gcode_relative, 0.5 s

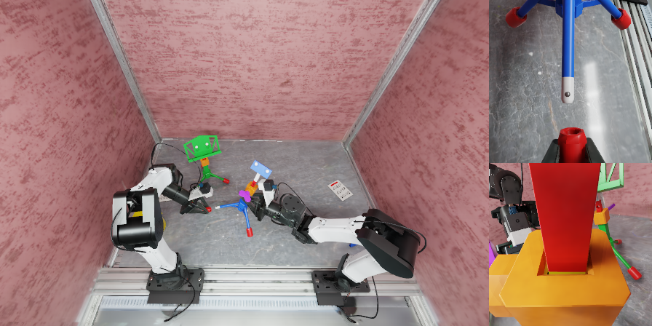R 250 51 200, 49 87 -9, 81 -49 -32, 20. L 233 213 128, -15 -74 -65, -98 1 22, 20. Camera -120 75 863, 63 -2 -78, 0 -100 3

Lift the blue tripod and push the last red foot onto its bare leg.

T1 G91 G1 X0.0 Y-0.1 Z1.2 A0.2 B-0.2 C-0.1 S6.9
T2 G91 G1 X2.4 Y-12.3 Z3.5 A0.5 B0.3 C-0.4 S0.0
